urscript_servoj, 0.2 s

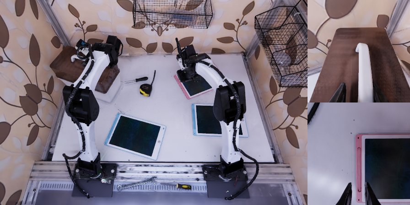R joints 19 127 110 -52 -2 -3, 487 -133 89, 33 15 -93, 39 -92 -1, 18. L joints -12 121 117 -71 -61 -72, 472 361 240, 30 83 -47, 94 -35 -2, 37. Camera -131 5 917, 49 3 -87, 2 -100 -2
servoj([0.3296, 2.2211, 1.9201, -0.9162, -0.0286, -0.0511]) # right
rq_move(207) # right
servoj([-0.2118, 2.1193, 2.0459, -1.2442, -1.0721, -1.2548]) # left
rq_move(153) # left

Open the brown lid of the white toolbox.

rq_move(208) # right
servoj([-0.2437, 2.1202, 2.0227, -1.2500, -1.0695, -1.3061]) # left
rq_move(159) # left
